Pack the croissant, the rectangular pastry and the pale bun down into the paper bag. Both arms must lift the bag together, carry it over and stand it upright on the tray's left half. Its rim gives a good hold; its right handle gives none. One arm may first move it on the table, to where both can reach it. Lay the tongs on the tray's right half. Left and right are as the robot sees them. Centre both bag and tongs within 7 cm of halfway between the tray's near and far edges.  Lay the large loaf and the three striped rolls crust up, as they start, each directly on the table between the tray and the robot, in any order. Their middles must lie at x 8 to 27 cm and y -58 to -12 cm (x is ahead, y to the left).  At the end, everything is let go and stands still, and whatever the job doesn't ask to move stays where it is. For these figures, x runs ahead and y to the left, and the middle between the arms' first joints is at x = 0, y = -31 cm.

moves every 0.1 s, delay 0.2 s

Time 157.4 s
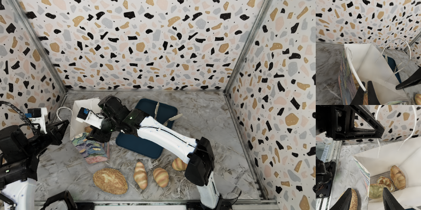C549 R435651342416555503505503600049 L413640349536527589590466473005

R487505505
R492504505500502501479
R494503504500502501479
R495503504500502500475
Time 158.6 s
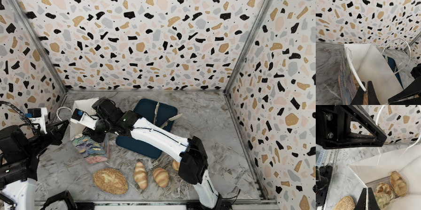C549 R429652343415553505506501600004 L413640349536527589590466474005

R499502498
R499502498
R499502498
R499501498
R499501498
R499501498
R500501498
R500501498
R500502498
R500501498
R500501498
R500501498
R499501498
R499501498
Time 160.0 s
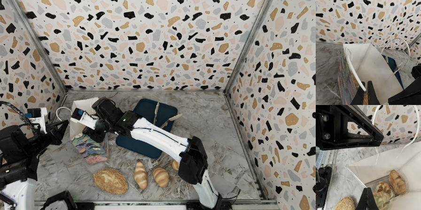C549 R429652344415553506508502600002 L413640349536527589590466474005

R500501498
R500501498
R499501498
R500501498
R500501498
R500501498
R500501498
R500501498
R500501498
R500501498
R500501498
R500501498
R500497499 L500496500
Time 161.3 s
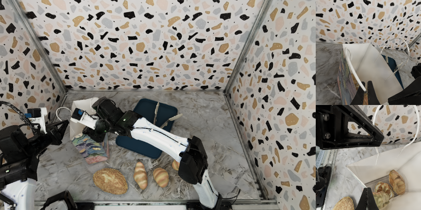C549 R429652344415553505507501600002 L413640349536527589591466474005

R501493501 L499492500
R500480501 L499480501
R501469501 L499469501499500499496
R502463501498501498499 L500462501
R503463499497501497499 L501463500498501498496
R507474499496502496499 L505476501496501497496
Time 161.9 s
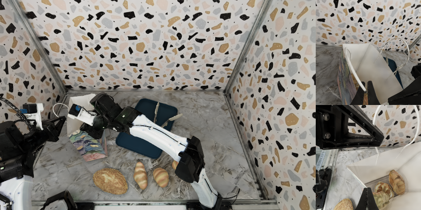C549 R428645345414551505506499600002 L412633350535526590591468474005

R511486499495502496499 L509488501495501496496
R516497499494502495499 L513499502494501496496
R517500501494502496499 L515502504494501496496
R516501504495503497499 L515502506495501497496
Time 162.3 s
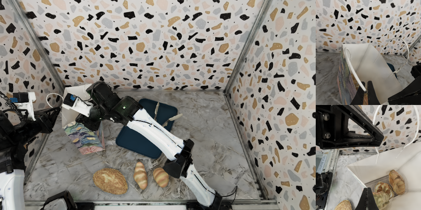C549 R428634346414551506506497600002 L412621351535525590591469473005

R516500505496504498499 L516500508496502497496
R523496508498509498499 L523496513499507498496
R528492511499512500499 L529491517501510498496
R535488517501516501499 L537487524503514499496
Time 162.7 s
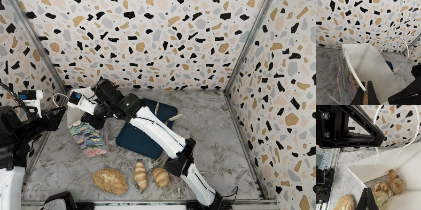C549 R432636348416554505507502600002 L416624354537531588590466474005

R538486522502519501499 L542483529505516499496
R539485527504521502499 L544481534507517499496
R539486528504522502499 L544482536507516499496
R539486526504522502499 L544485537506516498496
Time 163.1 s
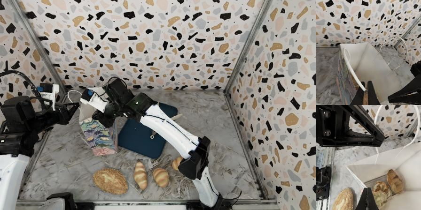C549 R443637353418556514520504598002 L427625361550534580585463462005

R539482525504522502499 L544481535507517498496
R540481526504522503499 L545479536507517498496
R540482527503522503499 L546481536507517497496
R540486526503521503499 L546486535506516497496
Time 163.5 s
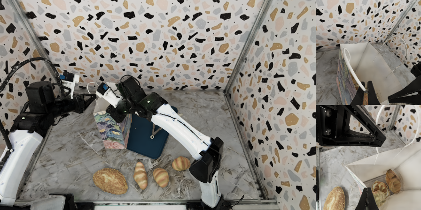C549 R454637362423557530538503592002 L441626373564534568576463447005

R539490524502520503499 L545489533505515497496
R531499517502517503499 L535499525505512497496
R524507511502513503499 L526507518505508497496
R513507504502509503499 L514508509504504497496
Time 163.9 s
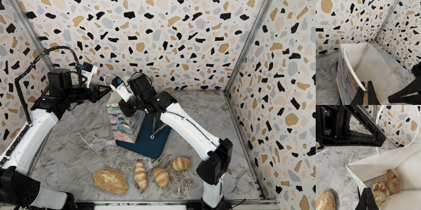C549 R466638371431557544554501584002 L454626384576533556565463433005

R508505500502506503499 L507507505504501497496
R506499499501505503499 L505501504503500496496
R506495498501504503499 L504498503503500496496
R506491498501504503499 L504494502503499496496
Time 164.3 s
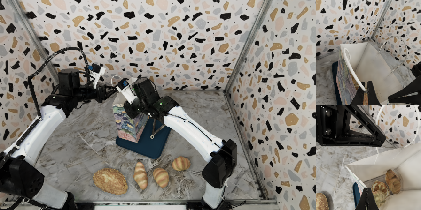C549 R469643374433556549559500581002 L458631387579533552561464429005

R506491497500504503499 L504493502502499496496
R506491496500504503499 L504493501502499496496
R506490496500504503499 L503493501502499497496
R505491496500504503499 L503493501501499497496
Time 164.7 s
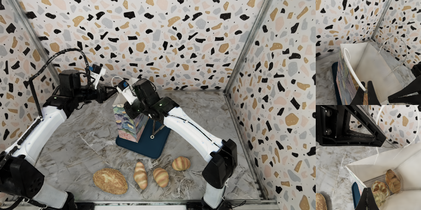C549 R469643374433555550559499580002 L458631387579532552561465429005

R503491497499503503499 L501493502501498497496
R501493498499502503499 L499495502
R499496498 L497498503
R498497498 L496499503500497500496
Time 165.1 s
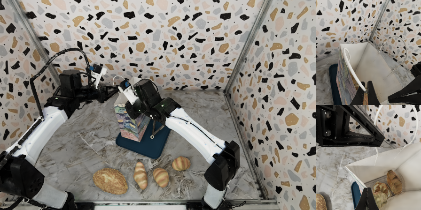C549 R471642374434555552562499579002 L460630387581529550558464427005

R498497498 L496499502500497501496
R498497498 L496499502500497501496
R496499499 L494501503
R494500500 L493502504
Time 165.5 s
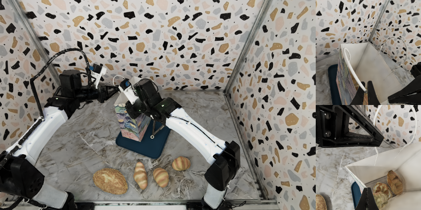C549 R471642374434554552562500578002 L460630387582529550558463427005

R492504501 L490506505
R489508502500500501499 L489510506500499501496
R490514502 L491516505
R492518503 L493520505
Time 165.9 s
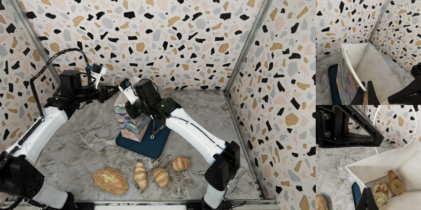C549 R471642373435554552563500578002 L460630387581528551558463427005

R494520503 L494522505
R495518503 L496519504
R497514502 L497515503
R498511501 L498511502503500501496
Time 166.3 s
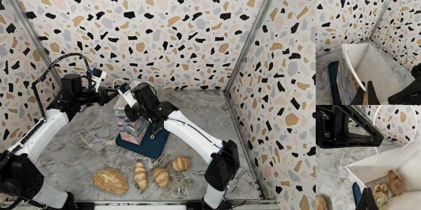C549 R469648373435555552563502577002 L459636387581530550558462428005

R500509501 L499510502
R502509500 L501510502501499502496
R502507500 L500508502
R501506499 L499508503
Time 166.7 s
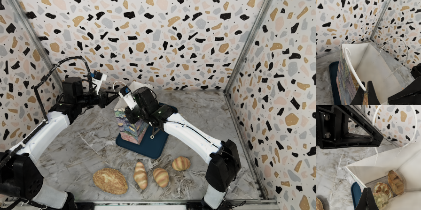C549 R469651374435554553564501577002 L459639387581528551558464427005

R501505500 L498508503
R501505500 L498508503
R500505500 L498508503
R500505500 L498508503
R500505500 L498508503
R501505500 L498507503
R501505500499499500534 L498508503499499502531
R501505499499499500534 L497507503499499502531
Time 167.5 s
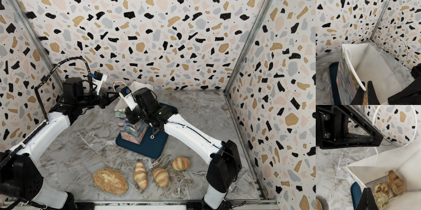C549 R470651374434553554564500577002 L459639387581528551558464427005

R503504502500500500524 L497509502499499503522
R512503512501505498500 L497512501498500504500
R517500509501506497500 L492511496498500504500
R521496504501505497500 L487509492498501504500
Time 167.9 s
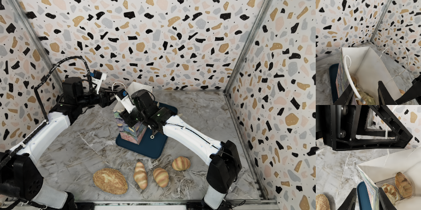C549 R466651370429552548558503581034 L459637388581526553559464428034

R531487493501505497500 L475503481497501503500
R539478483501505498500 L463497472497501502500
R544470477502504498500 L457492464498502502500
R545466476502504499500 L459491460498504501500
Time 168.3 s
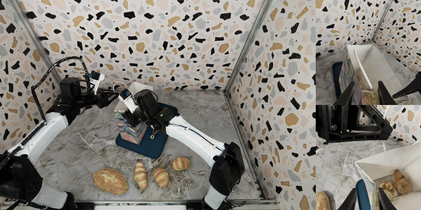C549 R470650368431553549559504580034 L455637387579528554561465429034

R537475482501503498500 L471499465496506501500
R529487487500503497500 L480506472494507501500
R517501495498502495500 L493511481494507500500
R510507501498502495500 L499509487495506500500
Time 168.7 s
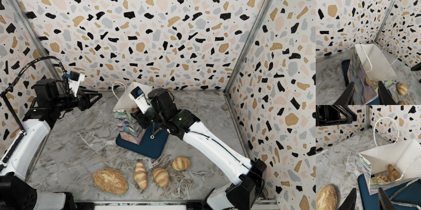C549 R482638360430550551560503580034 L440631378578526557563468429034

R507507505499502496500 L502505490497505499500
R506504506500503497500 L502504491497504499500
R505502507501503498500 L502503492497504499500
R505502507501503498500 L501503493497503500500
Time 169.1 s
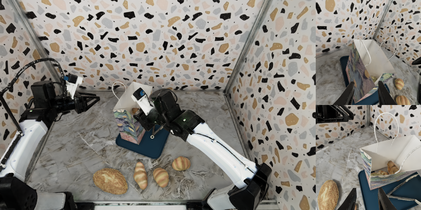C549 R484638358431552550560503580034 L439633376579528554561466429034

R504501507501503498500 L501503494498503500500
R503501506501502498500 L500501496
R501501504 L500499498
R500500503 L500498500
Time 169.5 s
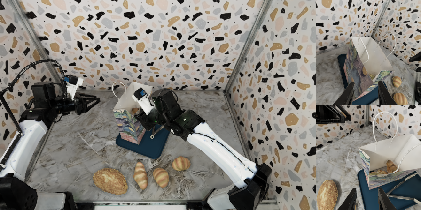C549 R485639358432553550561503580034 L439634375580529552559464428034

R499499503 L500497501
R499499502 L500497501
R499499501 L500497501
R499497501 L500498501
